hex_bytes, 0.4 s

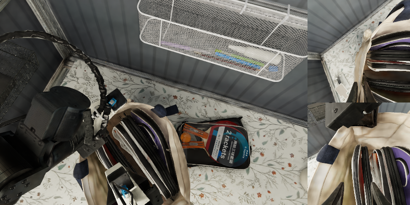R -62 466 20, -53 48 70, 82 7 57, 42. L -115 445 154, 24 78 58, 62 33 -71, 8. Camera 779, 2 92 40, 100 -3 0

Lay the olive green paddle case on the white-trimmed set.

7127D596487C81A80289D7FA8118027FB7E580CFFF
